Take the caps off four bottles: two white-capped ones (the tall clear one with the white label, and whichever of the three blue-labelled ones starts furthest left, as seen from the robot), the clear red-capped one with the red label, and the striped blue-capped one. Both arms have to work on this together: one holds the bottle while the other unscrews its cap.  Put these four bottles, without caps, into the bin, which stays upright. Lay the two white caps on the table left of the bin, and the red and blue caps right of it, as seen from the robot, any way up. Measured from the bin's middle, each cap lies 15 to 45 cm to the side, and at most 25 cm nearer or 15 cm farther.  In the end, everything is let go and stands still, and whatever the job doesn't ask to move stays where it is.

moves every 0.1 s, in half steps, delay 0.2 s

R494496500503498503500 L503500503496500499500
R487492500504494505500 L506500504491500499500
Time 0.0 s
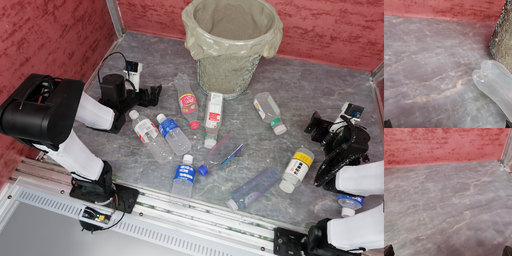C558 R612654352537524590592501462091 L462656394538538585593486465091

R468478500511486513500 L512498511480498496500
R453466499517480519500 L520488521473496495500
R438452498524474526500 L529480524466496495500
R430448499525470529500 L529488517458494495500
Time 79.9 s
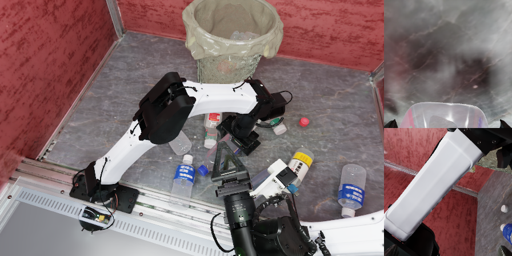C558 R514610304484494599531595510083 L534673339487599498569508428082

L500498500500500500469
L500498500500500500474
L500498500500500500474
L500498500500500500474
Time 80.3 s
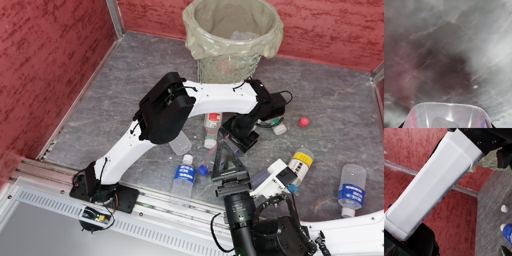C558 R514610304484494599531595510083 L534673339487599498569508428059

R503500501 L500494500
R506500504 L500490500
R516500509503502501500 L502464499
R522502516 L504438499499500503490
R523504517504502501500 L506410500499498498490
R523498517 L504400501500496494490
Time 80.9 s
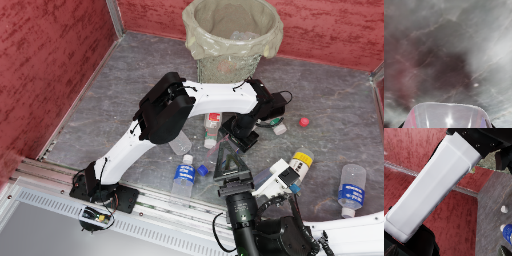C558 R516611304484494599531595510083 L534672339487599498569508428059

R516498516505500502500 L492408496498494494490
R516498516505500502500 L488404502498488488490
R519500517507500502500 L493390509498482477490
R518498515505500502500 L498382511500478470490
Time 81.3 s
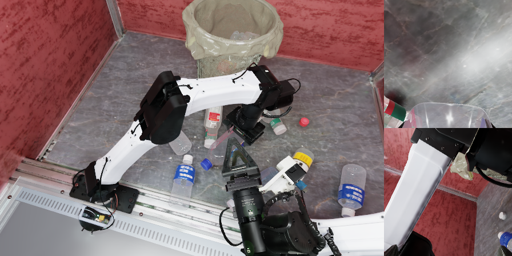C558 R520611307486493599531595511083 L536661340489599499569507428059

R520496514506498504500 L499368522501472461490
R520494516506498504500 L501366527500470458490
R515498514505498502500 L503388520500474462490
R513500513505500502500 L504394524499472460490
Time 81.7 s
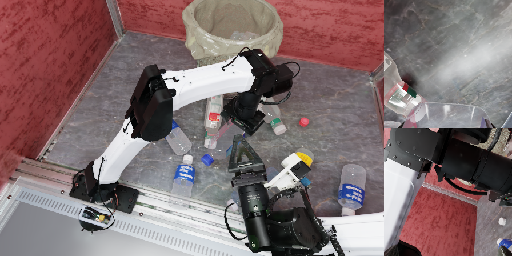C558 R524612309487491599530594513083 L534650342498600499575501434059

R513502513 L507392525498470456490
R510500511 L508410518498476463490
R515498514505500502500 L506402523498474458490
R513500514505500502500 L505398526497472454490
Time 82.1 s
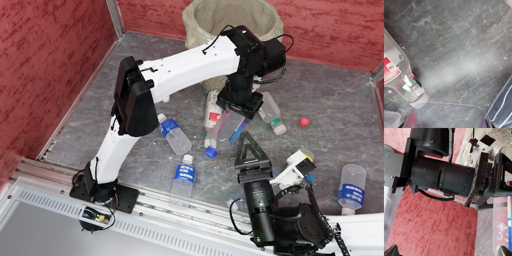C558 R527612312489489599530594514083 L533638346511599499582490444059

R517504518507500502500 L505392534498468450490
R519498517508500504500 L504382541498464446490
R517492518507498508500 L509384545497464444490
R517490518508498510500 L513390544495464442490
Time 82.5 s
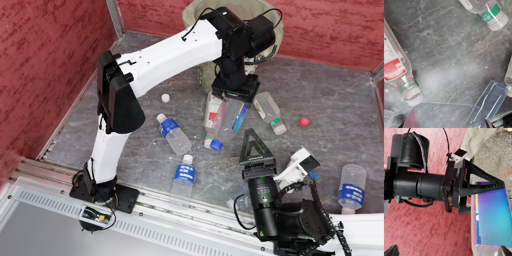C558 R530613314490487599532594515083 L532629351526597501587477456059

R510490518507498508500 L520400546494466445490
R506494517506498504500 L521408543492468448490
R501494515506496504500 L523416535494476453490
R500494513506496504500 L522420526498480456490
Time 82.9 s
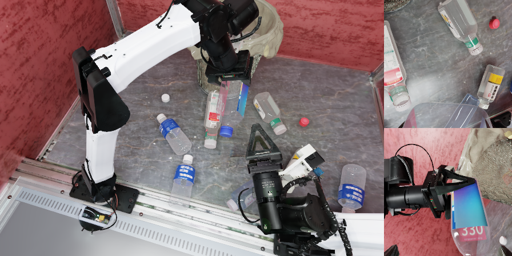C558 R533612317492484598529594517083 L532619358543590505588460473059

R499496511503496503500 L520422523499484460490
R499496509 L518422521501484461490
R499498509503498503500 L515422520502486463490
R499498509 L515424518503488465490
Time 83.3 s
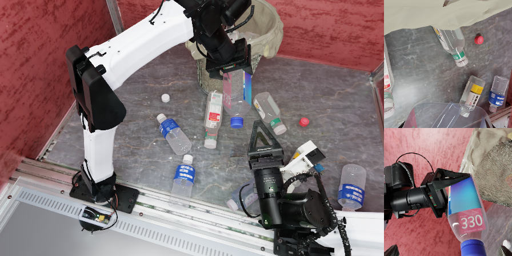C558 R534612319492483598528594519083 L533616363552585507585450485059

R499498509 L513426514504492469490
R498496507 L513428513504492469490
R498496507 L511428513504492469490
R498496507 L511428513504492469490
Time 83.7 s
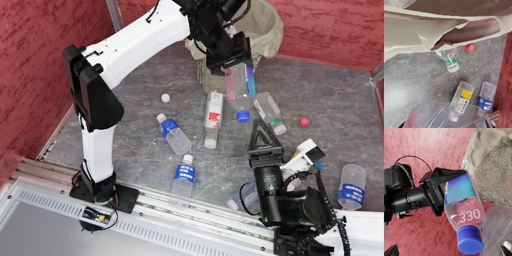C558 R534612320492482598528594520083 L534614365556582509583444491059

R498496507 L510430509507494472490
R498496505 L508432506508498474490
R497496503 L507436502509500478490
R499496503 L507436502507500478490
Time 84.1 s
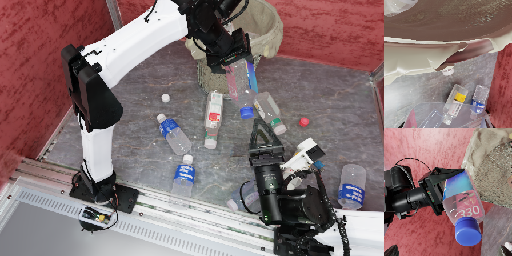C558 R535612321491482598528594520083 L535613367559580510581441495059

R499496503 L507438502507500478490
R499494503 L507438502507500478490
R498496501 L505442502508500480490
R498496501 L504454501507500485490
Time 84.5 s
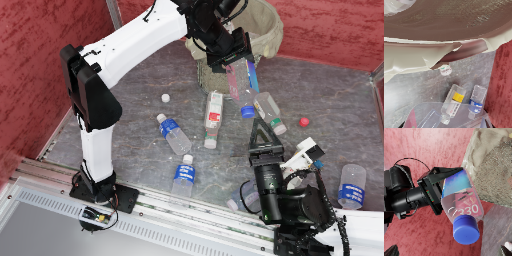C558 R534612321491482598528594520083 L535611367561579510579439496059

R498496501 L504474501506500492490
L505494502
L505504502
R500496500 L503506501
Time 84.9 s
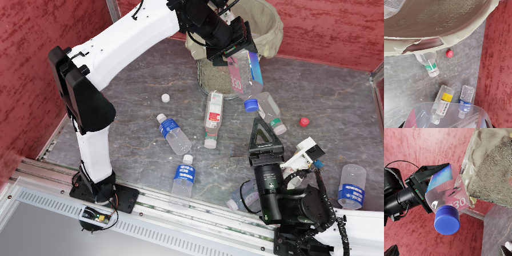C558 R534612321491482598527594520083 L535604367567573513574433493059

R500494500 L503506501
R500494500 L503506503
R500496500 L503506503
L501506504
L501508504
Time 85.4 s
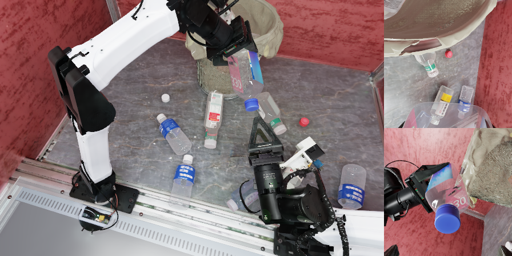C558 R534611321491481598527594520083 L536604367567573514574433493059

L501508504
L501508502
L501508502
L501508502
L500506500
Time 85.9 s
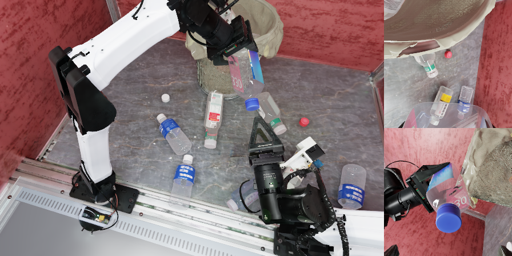C558 R534611321491481598527594521083 L536604367567573514574433493059

L500504500
hold
hold
R498498518
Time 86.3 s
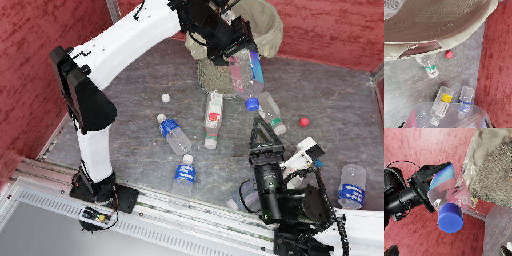C558 R534611321491481598527594521083 L536604368567573513574433493059

R495496534502500499500
R492498532
R484500529
R484498527499494498500
R484496529
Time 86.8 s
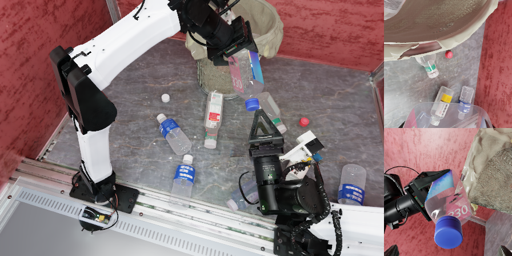C558 R535610326494480598527594521083 L536604368567573514574433493059

R486498526
R486502520499494498500
R489502518
R491500518
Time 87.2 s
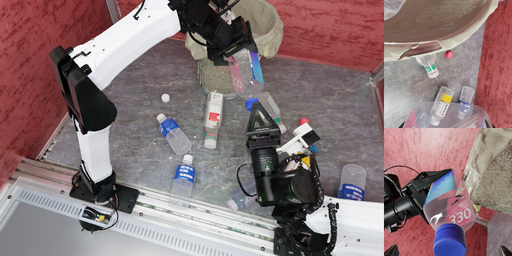C558 R534609330493480598526594522083 L536604368567573514574433493059

R491498518
R491498516
R491500511
R494502506
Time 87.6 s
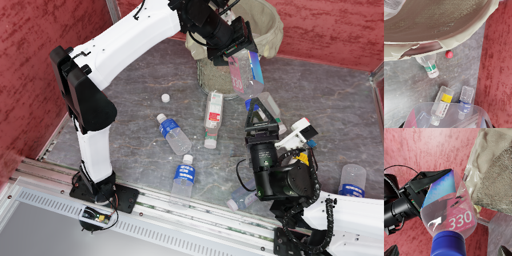C558 R533609333492479597526594522083 L536604368567573513574433494059

R495502504
R497502503
R497502503
hold
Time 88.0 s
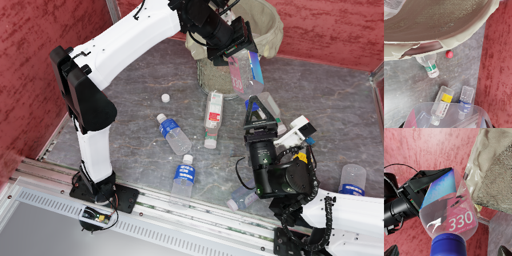C558 R533609333491479597526594522083 L536604367567573513574433494059

hold
R500502500497500499460
R500502500497500499460
R500500500500500500460
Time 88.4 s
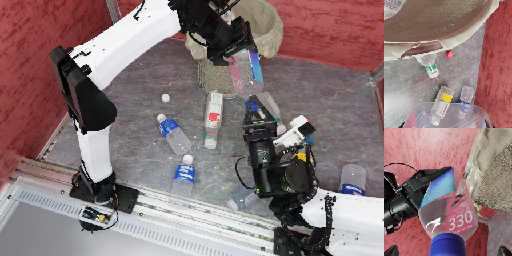C558 R532609334491480598526594522074 L536604367567573513574433494059

R502496499501500502472
R504494499501500502481
R504496499501502502486
R504496499501502502486
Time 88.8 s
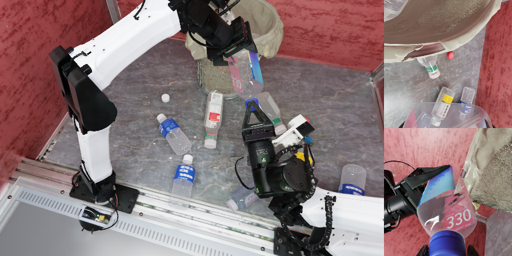C558 R532610334490481598527594521031 L536605368566574514575434494059

R504496499501502502486
R504496499503508478490
R504496499507514453490
R504498499512524411490
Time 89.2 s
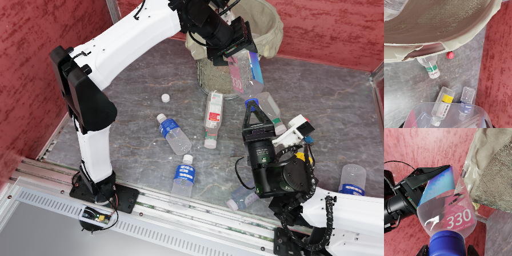C558 R532610334490481598527594521031 L536605368566574514575434494059

R504498499513530379490
R502498499516536357490
R502498499517538346490
R502500499517538342490
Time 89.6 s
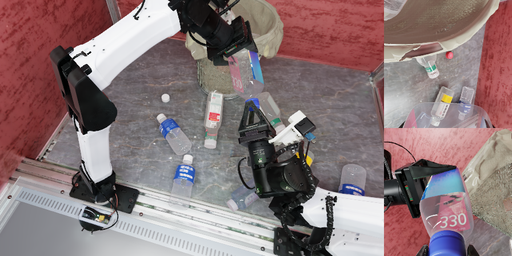C558 R533611334492480598562576520031 L536604368567573514574433494059

R502500499517540340490
R499500498517540340490
R499500498518538337490
R499498498519538339490
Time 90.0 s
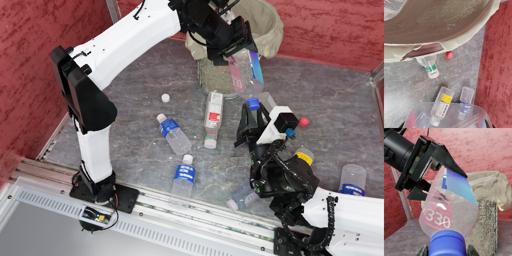C558 R536611335493479597599511509031 L536604368567573514574433494059

R502498499519538339490 L502502493
R500500487513526383490 L503502490
R499502479509516427490 L504502488
R502502480504508463490 L504502488
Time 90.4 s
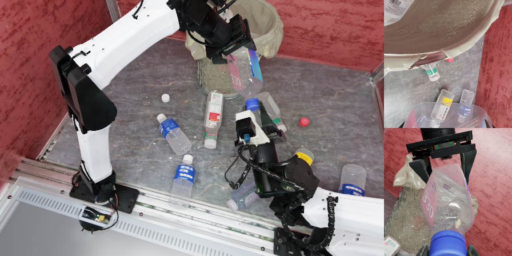C558 R539610335494477597579440491031 L535604369566573516574433495058

R503504478504504482490 L501502491
R503506478503500490490
R502508476
R504508473 L498500505
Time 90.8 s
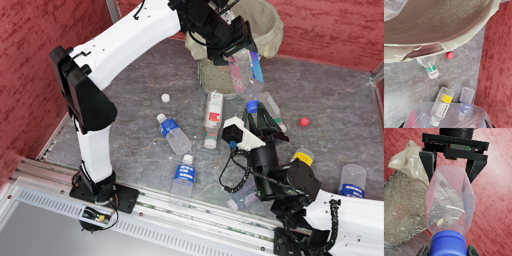C558 R540609333493476597563423485031 L536604368567573514574434494058

R505510473 L496498508
R505508479 L497498510
R506508485 L497500510
R505506490 L497498510
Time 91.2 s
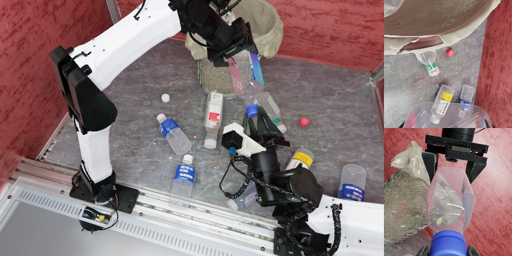C558 R540609330493476597561422485031 L536605367566574513575434494058

R505506490 L498498507
R503506490 L499500504
R504506492 L499500504
R504504494 L499500504
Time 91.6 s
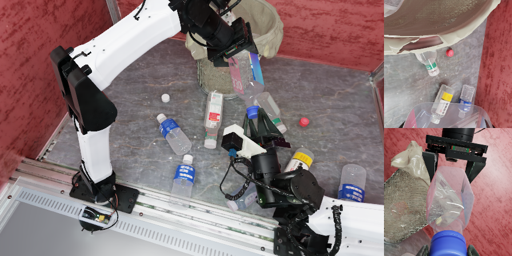C558 R540609329493476597561422485031 L536605367567574513575434494058

R503502497 L499498504
L499496503
hold
hold
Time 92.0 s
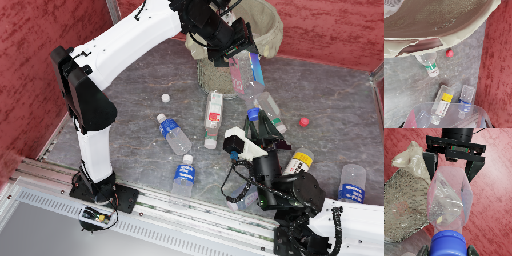C558 R540610328492475597562423485031 L536605367567573513574433494059

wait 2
R504508505496502499490 L498492505
R510512509493502498490 L498484511503500497490
R523528524486504496490 L492466526511498494490
R534542537477506495490 L490450539518496492490
R539558546470504491490 L492438549524494490490
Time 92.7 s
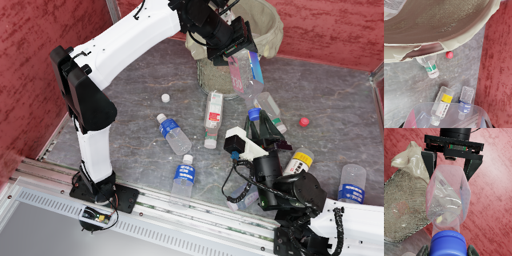C558 R541610328493476597562423485031 L536604368567573514574433494059

R535566545464500489490 L492434556526494489490
R532570544459498491490 L494438561526494489490
R532572544455498492490 L496446567526494491490
R533566541451498494490 L498456573527494493490
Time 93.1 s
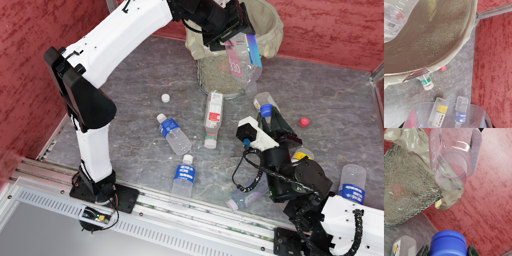C558 R551615334500486599560421489031 L533594375571567524570430489059

R537560540450498496490 L501458576527494493490
R541558532448498497490 L500456578528494490490
R544560529445498500490 L500452580530494490490
R546560522443500501490 L498450581532494489490
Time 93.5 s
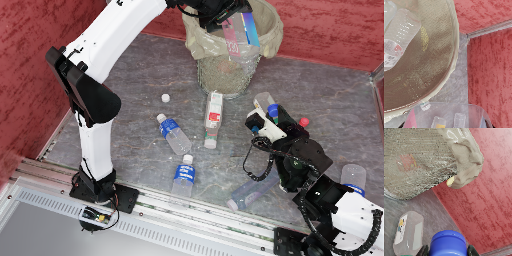C558 R559623340503507600557418504031 L531586386572560535567428483059

R548558517441500501490 L501448582534494488490
R547558513440500504490 L501452582535496490490
R550560510438500504490 L500454580535496490490
R551558506436500505490 L501460578533496491490
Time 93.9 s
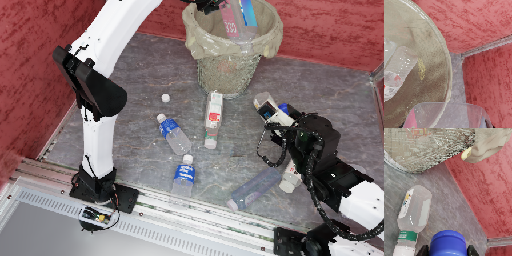C558 R569630344508531595557421521031 L529580398574550545565428475059

R551554501437498507490 L502464573533496493490
R550552498439498506490 L507472569532498495490
R551552493439498506490 L510480566533498497490
R551552489439496508490 L514498559531500504490
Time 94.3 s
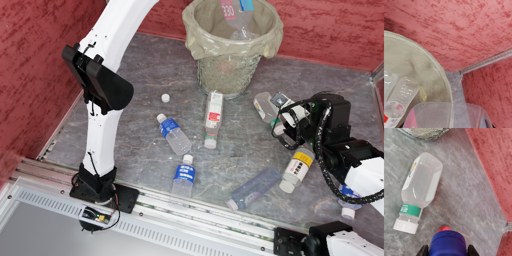C558 R580636346511556582561431539031 L528575410574541554563429467059

R553548488437496509490 L518514553529502509490
R556548485438496511490 L525534547525506517490
R555546481438496511490 L529548541522506522490
R555550477439496513490 L532556531519508525490
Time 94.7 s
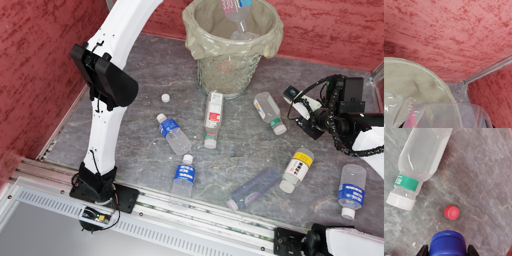C558 R591642348512576563564445554031 L529576417573536558565436459059

R556550472437496513490 L532562521519508530490
R555552470438496515490 L534568514517510532490
R555554468438496515490 L540578505514512535490
R549558464440496516490 L545588501512514536490
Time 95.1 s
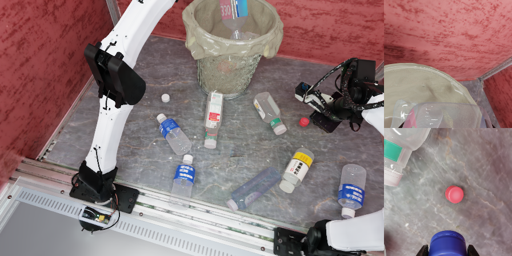C558 R602648349510591541567463564031 L531584423570540559570447452059

R543560460445496517490 L545598501511514537490
R528566459453496516490 L540598501509512537490
R518570460461498516490 L538600500509512537490
R503568465470498512490 L538602500507510538490
